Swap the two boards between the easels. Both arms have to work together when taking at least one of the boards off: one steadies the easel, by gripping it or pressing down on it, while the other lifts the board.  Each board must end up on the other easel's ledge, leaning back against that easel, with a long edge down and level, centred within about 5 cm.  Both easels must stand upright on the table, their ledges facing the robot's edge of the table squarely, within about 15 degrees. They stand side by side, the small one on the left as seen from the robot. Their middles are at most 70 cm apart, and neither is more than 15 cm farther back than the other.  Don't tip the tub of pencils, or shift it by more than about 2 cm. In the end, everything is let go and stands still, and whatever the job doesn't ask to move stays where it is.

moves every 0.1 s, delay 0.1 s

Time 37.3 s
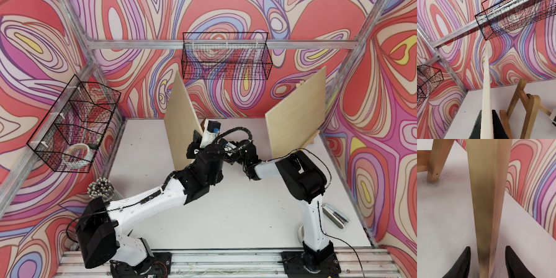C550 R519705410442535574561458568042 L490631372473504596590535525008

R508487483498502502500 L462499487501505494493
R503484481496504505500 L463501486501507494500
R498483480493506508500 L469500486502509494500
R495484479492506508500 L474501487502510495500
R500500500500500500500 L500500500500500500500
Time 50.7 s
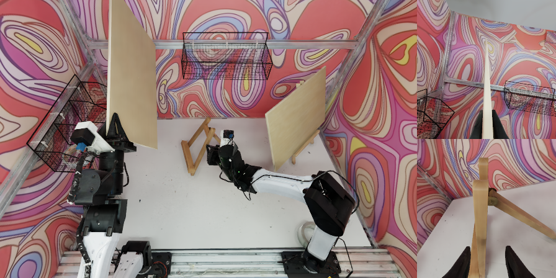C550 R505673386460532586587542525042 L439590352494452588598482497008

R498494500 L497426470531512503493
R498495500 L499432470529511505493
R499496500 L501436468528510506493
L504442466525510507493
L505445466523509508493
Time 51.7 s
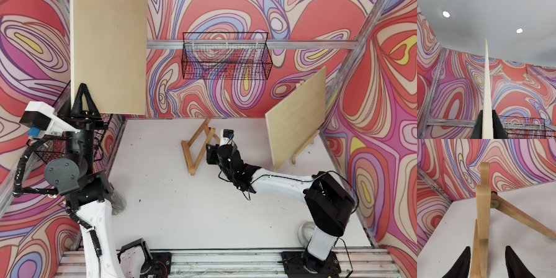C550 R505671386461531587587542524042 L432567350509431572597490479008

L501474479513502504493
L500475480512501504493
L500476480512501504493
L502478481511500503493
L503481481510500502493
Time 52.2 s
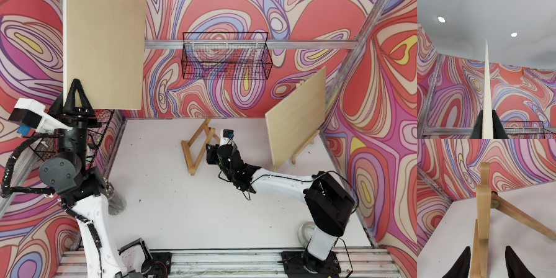C550 R505671386461531587587542524042 L430564348512428569597495477008

L503483483509500501493
L502484484508499501493
L501485485508499500493
L500485485508498500493
L499487487508498500493
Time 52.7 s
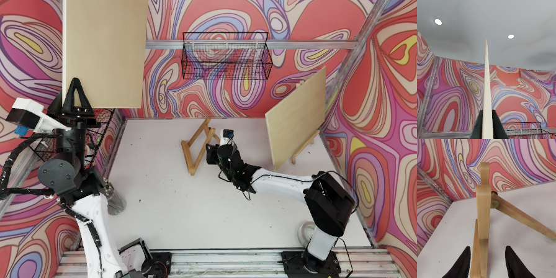C550 R505671386461531587587542524042 L432562347515427566597497475008

L498490490506498499493
L496495495503498498493
L494499500501498497493
L494502504499499497493
L495503505
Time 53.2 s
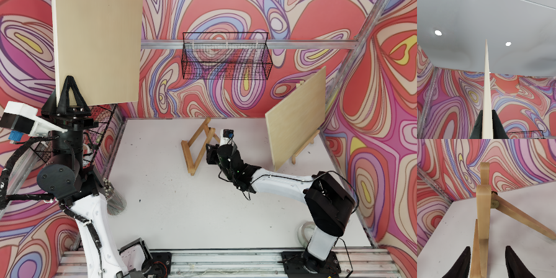C550 R505671386461531587587542524042 L432558343514422561597499477008

L497504505
L498504505
L499504504
L499504504
L499504504
L500503503
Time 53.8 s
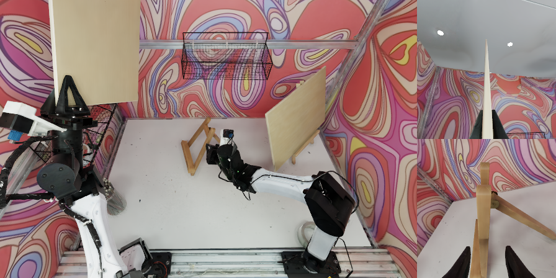C550 R505671386461531587587542524042 L431559344513422562597498477008

L500503502
L500502502
L501502501
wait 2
R499500502
R497501504
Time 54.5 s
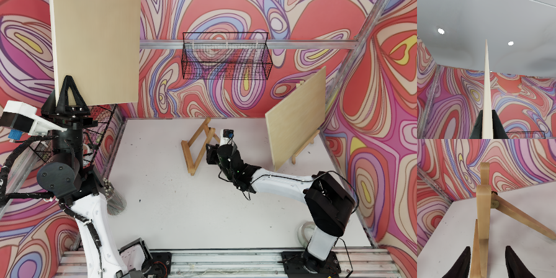C550 R505671386461531587587543524042 L431559344512423563597497477008

R494503510500500502500
R492507515
R489514521
R487523525498499499500
R489527524498499499495
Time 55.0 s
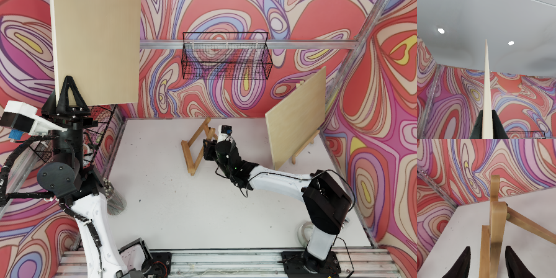C550 R500668390459528587585546526042 L431560344512423563597497477008

R492526522498500498495
R494521516498500499495
R495517513
R498516509
R499517508
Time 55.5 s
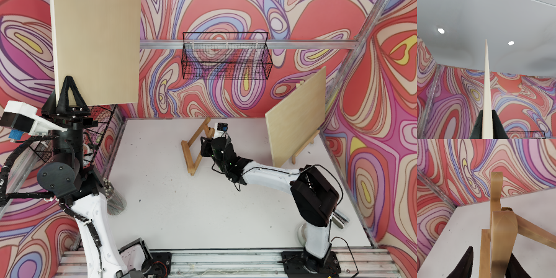C550 R498670395459528587585546525036 L431560344512423563597497477008

R499518506498500498465
R500518506498500498465
R499518506498500498486
R500515506499500498487
R501514505499500499487
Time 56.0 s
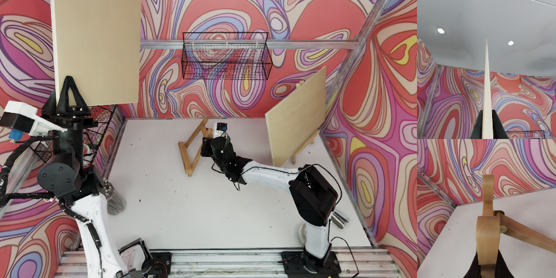C550 R498671396459528586585545526014 L431560344513423563597497477008

R502514504499500499487
R503513502498499499490
R503513500498497498490
R502513497497492498490
R502512495497487498490
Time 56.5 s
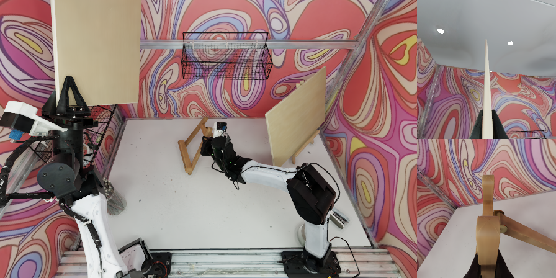C550 R498671397457526586584546528014 L431560344513423563597497477008

R501512491497481497490
R500512487496476497490
R498512483496473496490
R495513480496471496490
R491512477496469496490
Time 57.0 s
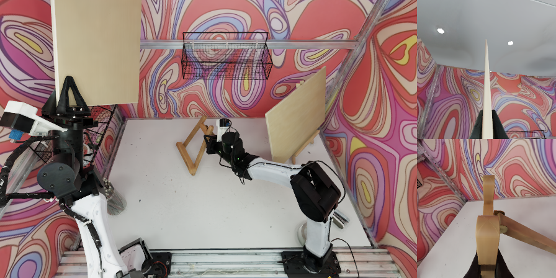C550 R499671399439524575576546546014 L431560344513423563597497477008

R489513473496468495490
R486513470496467495490
R483512469496466495490
R481512468496466495490
R479512468497465495490
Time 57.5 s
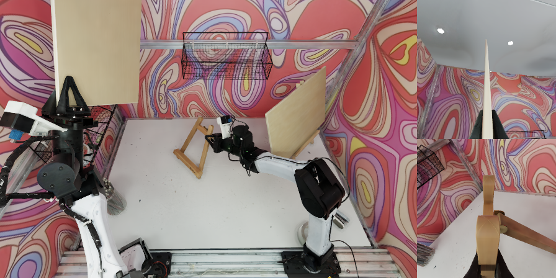C550 R498671397420525554559546567014 L431560344513423563597497477008

R479512466497465495490
R480512465497465495490
R480513463497465495490
R481513462497466495490
R483513462497468496490
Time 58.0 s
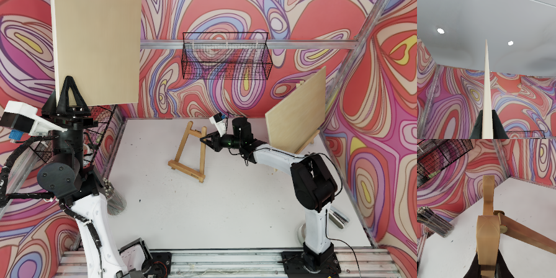C550 R492671393407526525534545583014 L431560344513423563597497477008

R485513463497471496490
R488514465496474496490
R492515469495480496490
R493515470495482496490
R494515471495483495490
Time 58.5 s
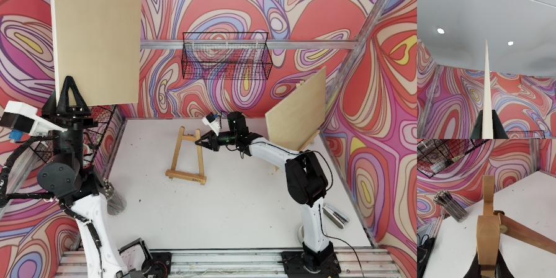C550 R488670389403526503514543589014 L431560344513423563597497477008

R492515472495483495490
R494515474495485496490
R495515474495487496490
R495515474495488496490
R495516476494490496490
